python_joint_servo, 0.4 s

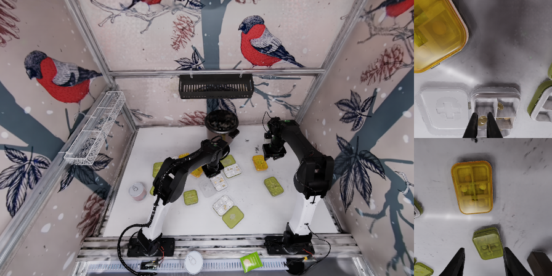R joints 4 115 104 -81 1 0, 379 -283 124, -2 -1 -100, 6 -100 0, 42. L joints -40 126 103 -66 2 -67, 325 23 46, 0 -2 -100, 46 -89 2, 9. Camera -118 50 887, 65 0 -76, -1 -100 -1
right.servo_j([0.062, 2.005, 1.819, -1.411, 0.015, 0.000])
right.gripper.move(0.042)
left.servo_j([-0.699, 2.204, 1.796, -1.155, 0.035, -1.172])
left.gripper.move(0.009)

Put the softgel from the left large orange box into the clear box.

left.servo_j([-0.699, 2.249, 1.814, -1.150, 0.033, -1.172])
left.gripper.move(0.024)
